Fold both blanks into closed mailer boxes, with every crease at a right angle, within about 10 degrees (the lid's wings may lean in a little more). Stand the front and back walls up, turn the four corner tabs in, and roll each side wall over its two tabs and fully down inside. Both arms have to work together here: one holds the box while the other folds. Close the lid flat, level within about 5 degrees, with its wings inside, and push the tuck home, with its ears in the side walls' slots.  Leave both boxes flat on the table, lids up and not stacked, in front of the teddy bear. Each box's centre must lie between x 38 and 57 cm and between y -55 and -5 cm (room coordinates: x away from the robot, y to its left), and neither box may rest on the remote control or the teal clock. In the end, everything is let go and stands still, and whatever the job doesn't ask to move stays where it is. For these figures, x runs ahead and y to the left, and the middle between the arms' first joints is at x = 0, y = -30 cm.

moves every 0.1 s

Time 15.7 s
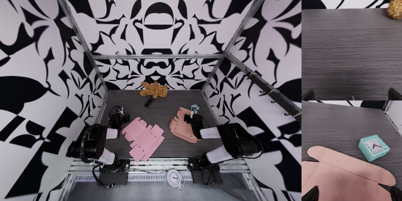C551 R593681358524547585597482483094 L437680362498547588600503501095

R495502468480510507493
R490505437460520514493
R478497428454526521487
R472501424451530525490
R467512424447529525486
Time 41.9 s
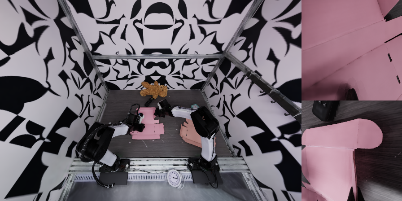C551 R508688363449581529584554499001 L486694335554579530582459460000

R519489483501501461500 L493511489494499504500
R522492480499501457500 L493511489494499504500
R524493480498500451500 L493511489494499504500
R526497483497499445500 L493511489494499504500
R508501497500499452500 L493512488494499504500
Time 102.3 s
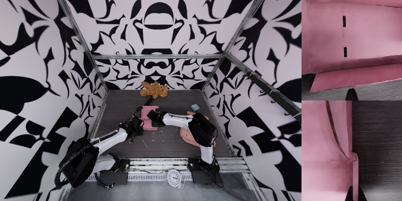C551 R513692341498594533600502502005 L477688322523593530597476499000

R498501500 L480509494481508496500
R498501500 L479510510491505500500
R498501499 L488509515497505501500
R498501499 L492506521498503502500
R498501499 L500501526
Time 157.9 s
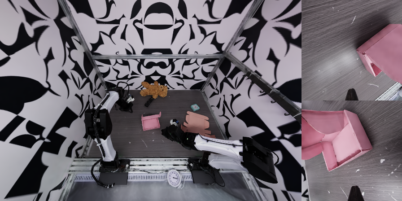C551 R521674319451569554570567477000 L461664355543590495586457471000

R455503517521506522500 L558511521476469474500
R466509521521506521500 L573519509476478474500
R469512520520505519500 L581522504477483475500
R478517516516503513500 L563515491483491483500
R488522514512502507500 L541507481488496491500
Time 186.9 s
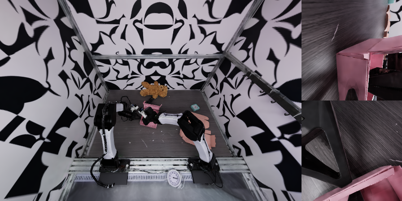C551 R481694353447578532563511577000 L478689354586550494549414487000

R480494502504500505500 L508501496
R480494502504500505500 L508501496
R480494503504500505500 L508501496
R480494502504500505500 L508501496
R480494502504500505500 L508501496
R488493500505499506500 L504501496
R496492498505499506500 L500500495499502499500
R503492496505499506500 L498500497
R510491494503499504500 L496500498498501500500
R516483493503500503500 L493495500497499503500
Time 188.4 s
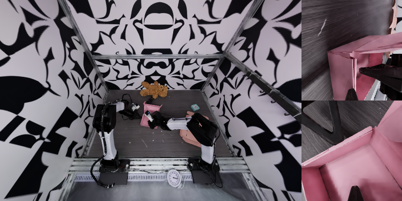C551 R494691345445573540565508576000 L479685352581558492556419485000

R513450503518511510500 L501487508505497503500
R500458507514508509500 L496494508503496502500
R492463513511506509500 L492496507502496501500
R493467512508505508500 L492496507502496501500
R494470510507504507500 L492496507502496501500
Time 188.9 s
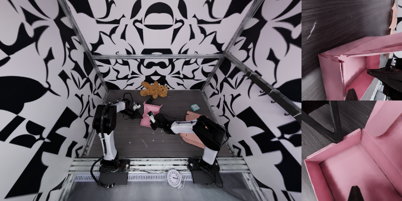C551 R498686344445567551569502572000 L482683352580559492558420484000

R494471508507504507500 L492496507502496501500
R494473507506503506500 L493495506502497501500
R495478505505502505500 L495495505502498501500
R498489503502501503500 L496496504
R499497502 L497498503
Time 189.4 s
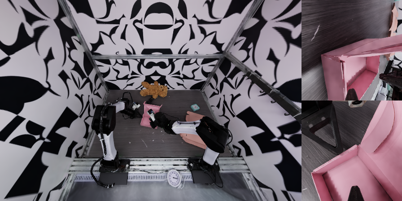C551 R497678346443560556571502570000 L481682353580560494559421484000

L498499502
hold
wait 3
R499483511504510514518 L503495495496502493500
R497465522508520528518 L506491490492503486500
R502458526512527534532 L508488488490504481500
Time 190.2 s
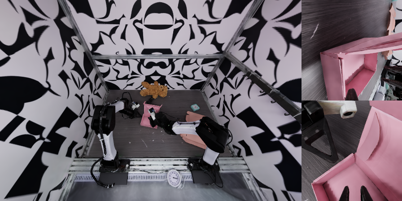C551 R496673349442550564577509563021 L480680353582557493556419485000

R506458526513529534519 L509489486488505478500
R500476527517529524515 L510498489487507476500
R494495529520529515505 L511505493487508474500
R491515524512520505500 L509512499491506481500
R491516518506510500500 L506516499494502488500
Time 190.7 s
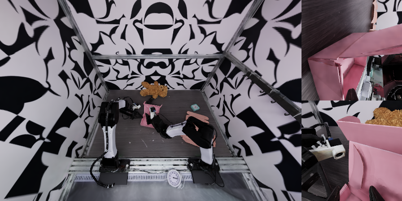C551 R493671357455527585589517542039 L482683352590539481537408490000

R497502517503505501500 L504512497495500493500
R496496517503504502500 L504510499496499494500
R499502514502503501500 L504510499495498495500
R503510510501503499500 L504508499495498495500
R504512506 L503508499496499496500
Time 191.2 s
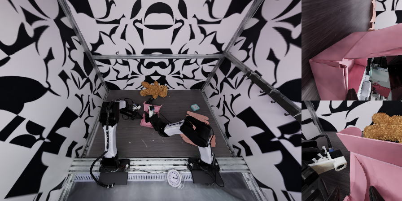C551 R491669361456523587590519540039 L482684352591537480535407490000

R504510505 L503508498495499496500
R503508505 L503508498495499496500
R503508505 L503508498495499496500
R503508504 L502508498496499497500
R502504503 L501507498
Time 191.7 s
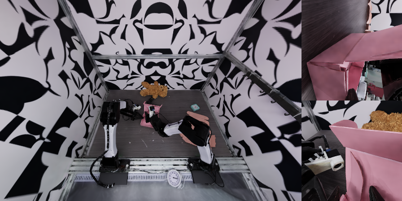C551 R492672361458524587591518539039 L483684352593531481531405494000

L500507498
R499498501 L499507498
R499498500 L499507498500501503500
L499506498500501503500
L499506498500501503500
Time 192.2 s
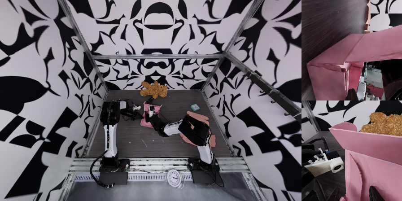C551 R492671362458523588591517539039 L483685352593530481530405494000

L499506498500501503500
R496502501499500499500 L499506498500501503500
R492504502 L499506498500501503500
R486504503 L499506498500501503500
R484506502498498498500 L499506498500501503500
R488507500498497498488 L499506498500501503500
R490507496498495498488 L499506498500501503500
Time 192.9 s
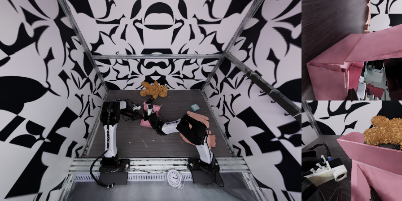C551 R488669365458521589591519538032 L483685352593530481530405495000

R493509494498495498493 L499506498500501503500
R494509494498496498500 L499506498500501503500
R495508495498496498500 L499506498500501503500
R495506495498497499500 L499506498500501503500
R496505495498497499500 L499506498500501503500
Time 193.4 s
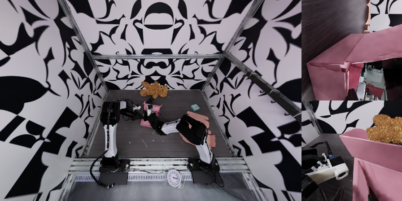C551 R487670365457521588590518540028 L483685352593530481530405495000

R496505495498497499500 L499506498501502503500
R496505496498497499500 L499506498501502503500
R497505496 L499506498501502503500
R498504497 L499506498501501503500
R499504498 L499506498501501503500
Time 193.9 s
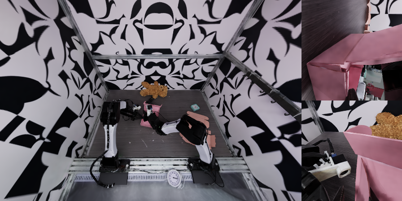C551 R486671364455522586589518542028 L483685352593530481530405495000

R500502498 L499506498501502503500
L499506498501502503500
L499506498501501503500
L499506498501502503500
L499506498501502503500
L499506498501502503500
R502500501500499501482 L499506498501501503500
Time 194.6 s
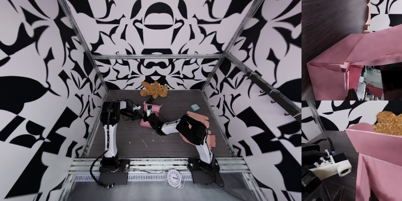C551 R486671364455523586589518542024 L483685352593530481530405495000

R503501503500497501482 L499506498501501503500
R503500503500497501480 L499506498501502503500
R504500502500498501489 L499506498501502503500
R504499503 L499506498501502503500
R503499501 L499506498500502503500
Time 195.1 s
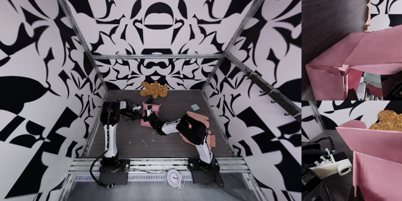C551 R486672364453524585588518543001 L483685352593530481530405495000

R502498501 L499506498500502503500
R503499501 L499506498501501503500
R511504502499513495499 L499506498
R519510503498527488499 L499506498
R518510502497536484499 L499506497500502503500
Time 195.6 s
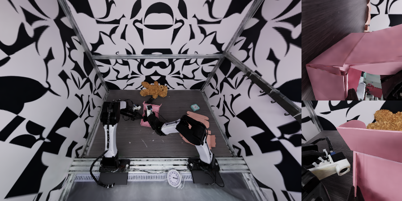C551 R486672363460525588592518536001 L483685352594530481530405495000

R517510501497540481499 L499506497500502503500
R516509500498539481499 L499506497500502503500
R516508499498537482499 L499505498
R507503501499530487499 L499505498
R499498502501524492499 L499505498
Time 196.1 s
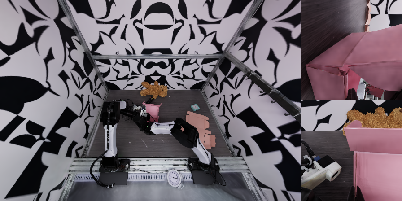C551 R484671363499530595600504500001 L483685352593530481530405495000

R501498501501516495499 L499505498
R504498501502511497499 L499506497
R506498500501507499499 L499506497
R505498500502505498499 L499505497
R505498500502505498499 L499505497
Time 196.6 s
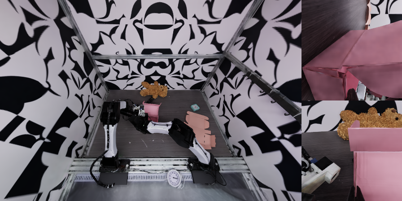C551 R483671364507530595600502492001 L483685352593531481530405494000

R505498500502505498499 L499505497
R505498500502504498499 L499505497
R505498500502504498499 L499505497
R505498500501503499499 L499505497
R505498500501503499499 L499505497
